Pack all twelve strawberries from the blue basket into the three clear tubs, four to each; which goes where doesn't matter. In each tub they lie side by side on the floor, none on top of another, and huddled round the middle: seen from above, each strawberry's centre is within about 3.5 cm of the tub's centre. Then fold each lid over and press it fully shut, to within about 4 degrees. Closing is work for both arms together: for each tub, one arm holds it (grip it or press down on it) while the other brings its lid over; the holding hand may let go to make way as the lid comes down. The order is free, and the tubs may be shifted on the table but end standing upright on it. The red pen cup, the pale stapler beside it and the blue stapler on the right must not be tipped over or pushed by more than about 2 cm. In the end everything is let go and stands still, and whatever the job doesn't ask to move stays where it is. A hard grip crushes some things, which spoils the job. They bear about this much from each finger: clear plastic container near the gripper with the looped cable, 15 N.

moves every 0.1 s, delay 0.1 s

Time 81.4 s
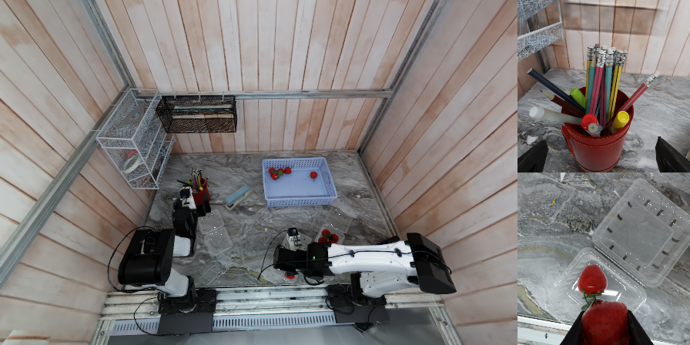C552 R532708309489593536598505519035 L430695374490518598599496511095

R507502503503502495500
R506503503503502496500
R504502502502501497500
R502501501
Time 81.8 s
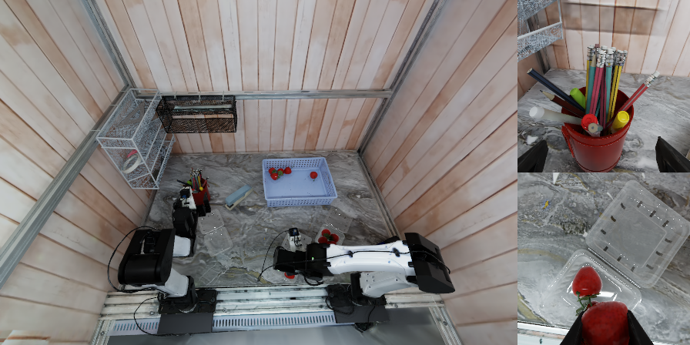C552 R533709309492592538598502517035 L430695374490518598599496511095

hold
hold
hold
hold
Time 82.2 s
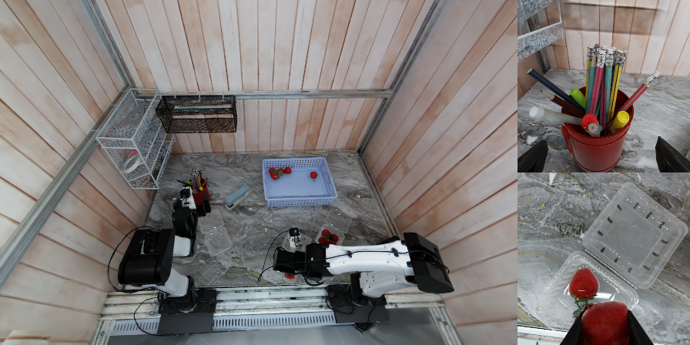C552 R534709310493592539599500517035 L430695374490518598599496511095

R500505500
R500511500
R499520500
R498526501
R495523501
R493516502500500504500
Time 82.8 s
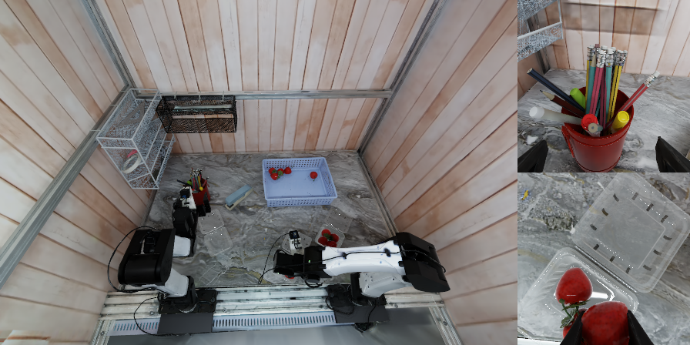C552 R535714309496592539599497517035 L430695374490518598599496511095

R492507502500500504500
R493502502500500504500
R495501502
R497501501
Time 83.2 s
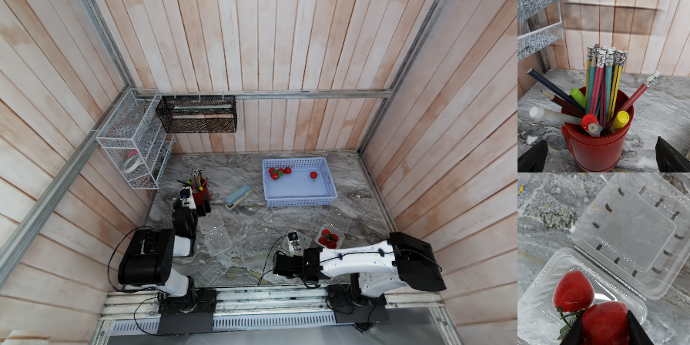C552 R535718310495592539599498517035 L430695374490518598599496511095

R498501501499500502514
R498501501499500501508
R498501500
hold
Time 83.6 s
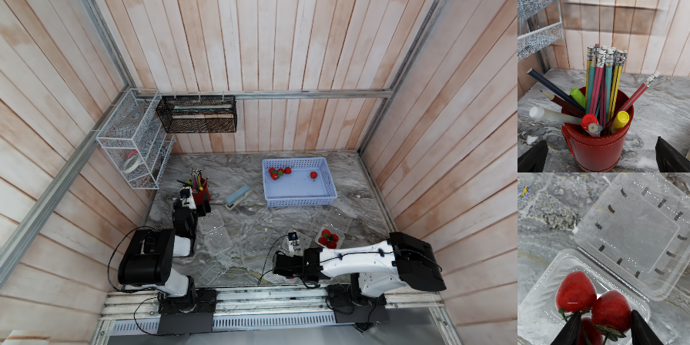C552 R534718310494592539599500517045 L430695374490518598599496511095

hold
hold
hold
R500494500
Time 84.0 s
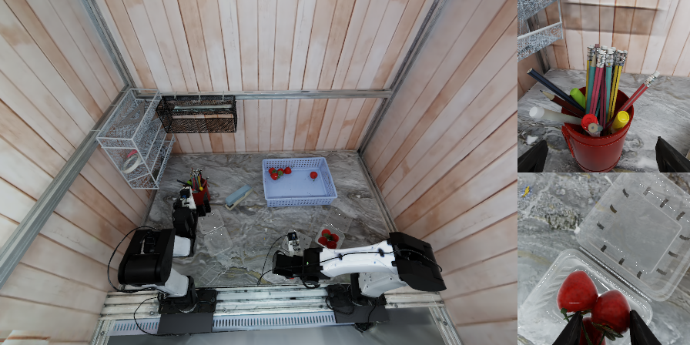C552 R534718310493592539599500517043 L430695374490518598599496511095

R500487500
R503470507500500500511
R504454513500501501511
R513453538500503501506
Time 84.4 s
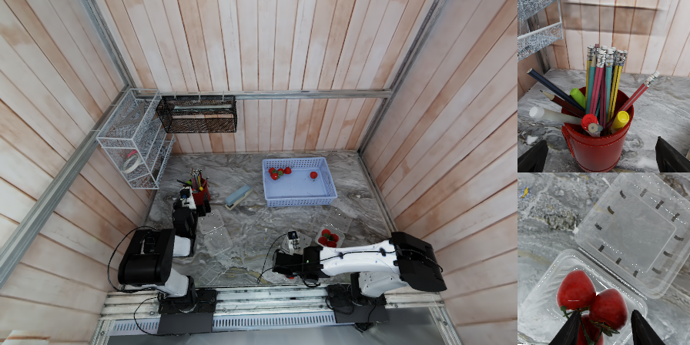C552 R534715311494592538599500516050 L430695374490518598599496511095

R524463558499503498500
R534476572498503495500
R532480573497500495500
R524480573497497497500
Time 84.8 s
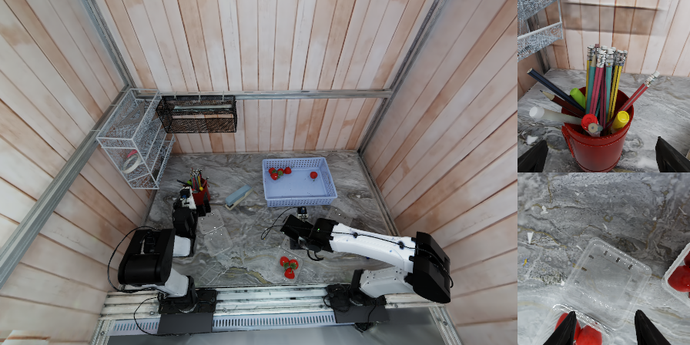C552 R540704328497592538600501505053 L430695374490518598599496511095

R521481575497496497500
R520481576498496498500
R520481576498497499500
R521486577498498499500
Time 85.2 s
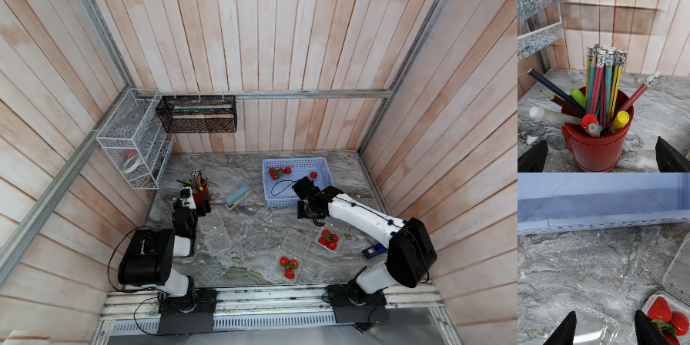C552 R552699358504594535600497497053 L430695374490518598599496511095

R522491577498499499500
R523503576497500498500
R523511575497500498500
R522518572497501499500
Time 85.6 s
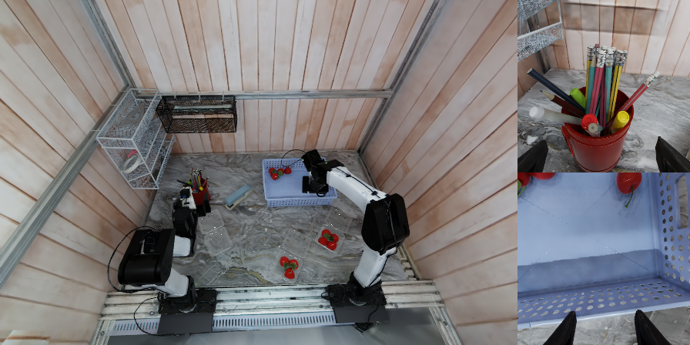C552 R560698385507594533600495492053 L430695374490518598599496511095

R521522569497502499500
R519521561498502499500
R516519554498502499500
R513515541
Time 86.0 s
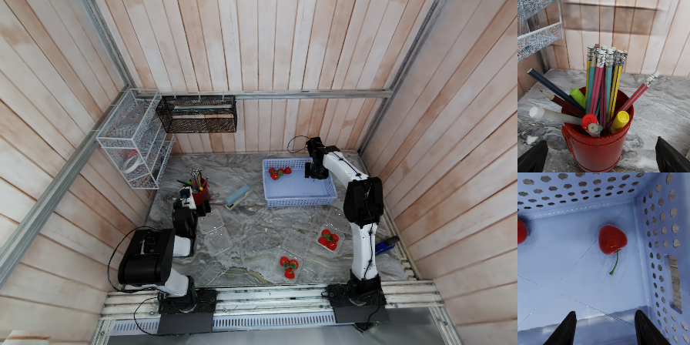C552 R567705407510595531599493488053 L430695374490518598599496511095

R510511533498501500500
R507508519
R504506512
R501504503497500500500
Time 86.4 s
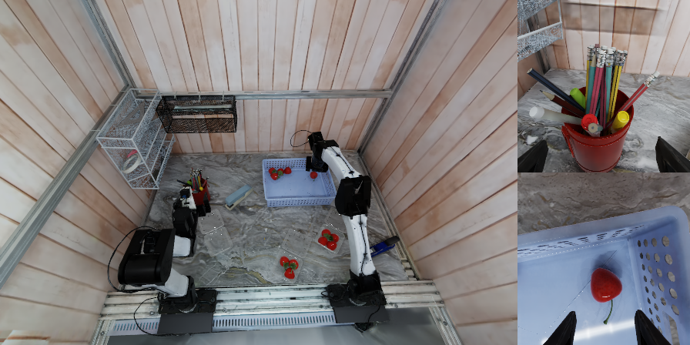C552 R572710421512594531599493486053 L430695374490518598599496511095

R498502500
R498501499
R498500499
R498500501
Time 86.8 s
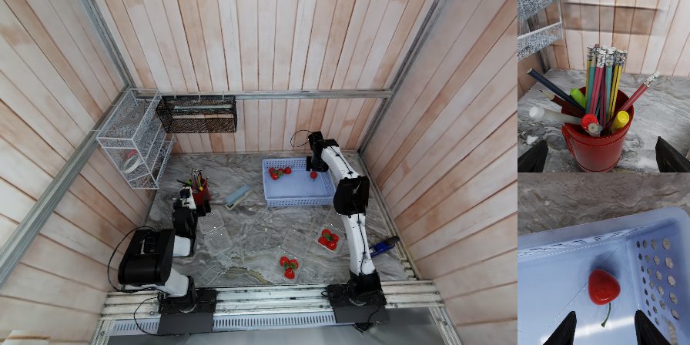C552 R572711421512595529599492486053 L430695374490518598599496511095

R498500501
R498501501
R498501501
R498501501
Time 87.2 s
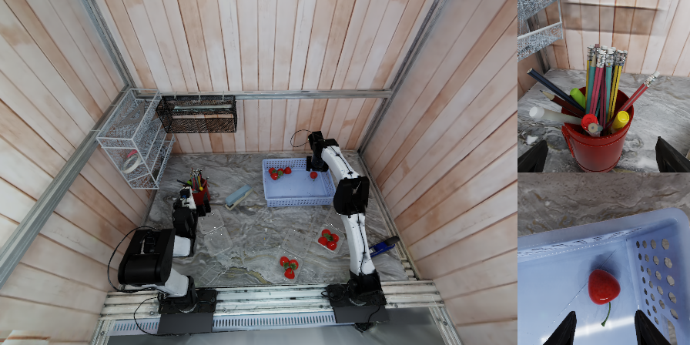C552 R572711421512595529599492486053 L430695374490518598599496511095

R498500500
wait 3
R501507502
R501514503
R502525506
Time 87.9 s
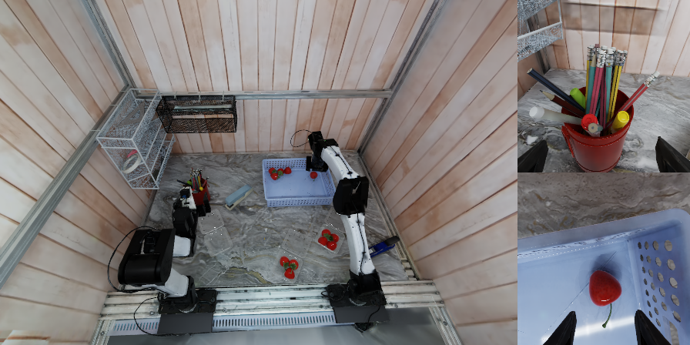C552 R572711422512595529599492486053 L430695374490518598599496511095

R502535509
R502534510
R503528508
R504516506
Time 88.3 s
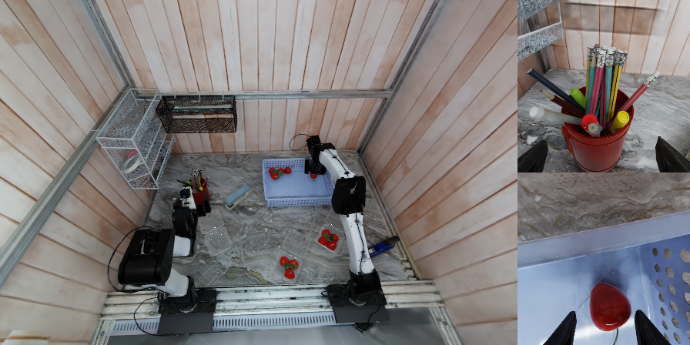C552 R571719423512595528599492486053 L430695374490518598599496511095

R504507505
R503503505
R503503503
R503504502501500500495
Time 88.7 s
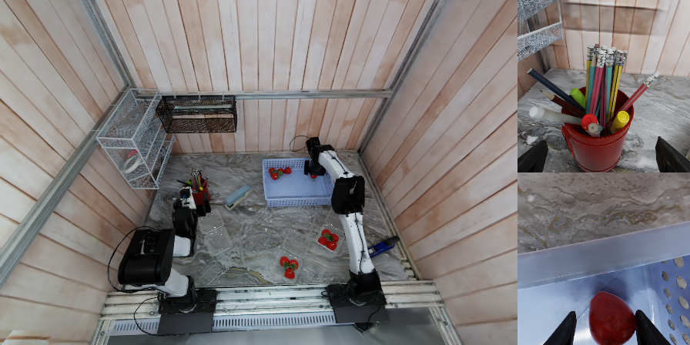C552 R572722424511595528599492486053 L430695374490518598599496511095

R503504502501500500495
R503504501501500500493
R502500501501500500493
R500498501501500500493
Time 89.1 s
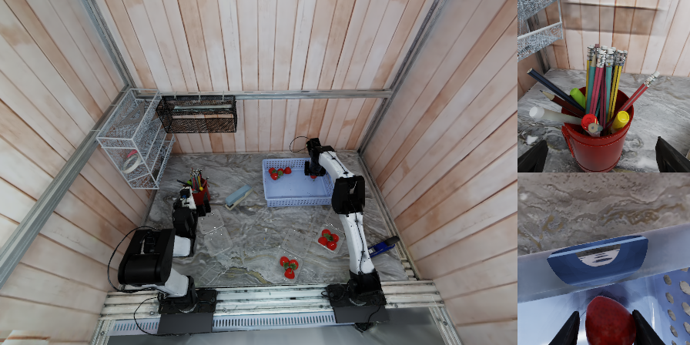C552 R572724424512595528599492486046 L430695374490518598599496511095

R499496501501500500493
R499496500501500500493
R499496500501500500493
R499496500500500500493
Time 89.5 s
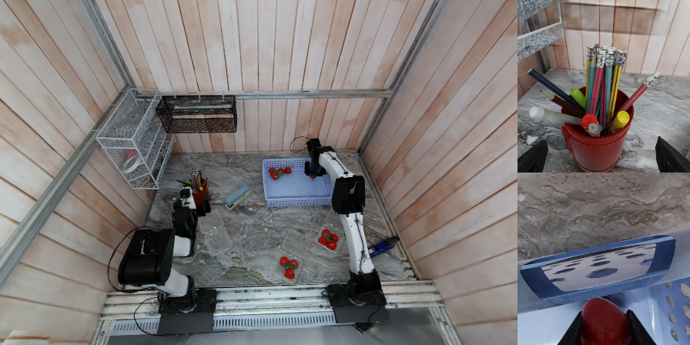C552 R572724425512595529599492485037 L430695374490518598599496511095

R500495500500500500493
R500494500500500500493
R499495500501500500495
R499495500501500500507
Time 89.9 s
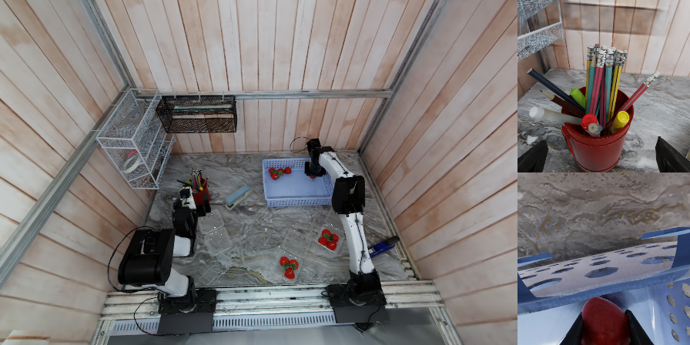C552 R572724424512595528599492486035 L430695374490518598599496511095

R499489500
R499482499
R498463496
R497444494
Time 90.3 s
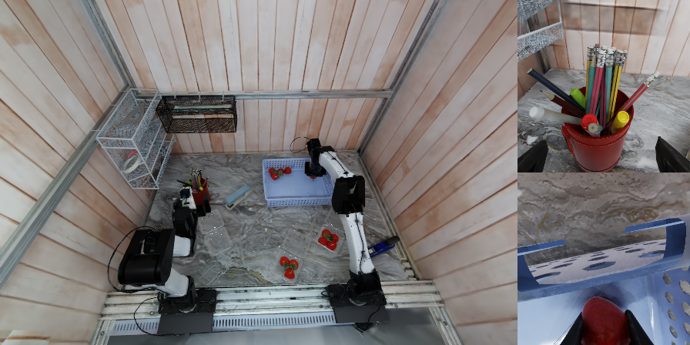C552 R573723424512595527599492486034 L430695374490518598599496511095

R489432476502497500500
R482428456501494500500
R472441433500490499500
R463455426501486499500
